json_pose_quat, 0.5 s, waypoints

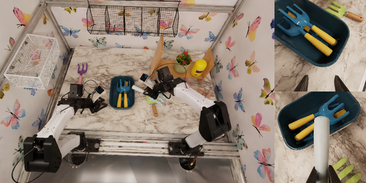R 296 -59 135, 17 63 -76, 90 -41 -14, 19. L 223 190 112, 34 -67 -67, -80 -57 16, 43. Camera -126 -6 914, 48 0 -88, 3 -100 2
{"right": {"position": [0.296, -0.059, 0.135], "rotation": [0.240, -0.801, -0.488, -0.250], "gripper": 0.019}, "left": {"position": [0.223, 0.190, 0.112], "rotation": [0.251, 0.826, -0.389, 0.323], "gripper": 0.043}}

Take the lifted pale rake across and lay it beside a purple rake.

{"right": {"position": [0.279, -0.058, 0.131], "rotation": [0.308, -0.699, -0.620, -0.181], "gripper": 0.012}, "left": {"position": [0.254, 0.130, 0.136], "rotation": [0.316, 0.728, -0.486, 0.367], "gripper": 0.044}}
